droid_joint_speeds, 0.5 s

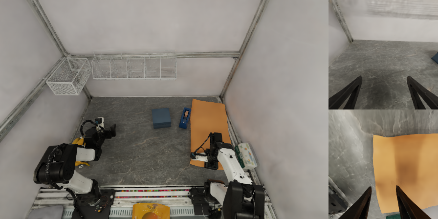R joints -8 63 33 -55 -1 -88, 164 -322 39, 9 2 -100, 98 -19 8, 53. L joints 3 90 20 53 5 0, 392 312 98, 95 -3 -30, -2 -100 4, 92. Camera -120 -57 873, 64 -1 -77, -1 -100 0

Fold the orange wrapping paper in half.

[-0.01, 0.01, 0.01, 0.01, -0.01, 0.00, 0.42, 0.00, 0.00, 0.00, 0.00, 0.00, 0.00, 0.00]
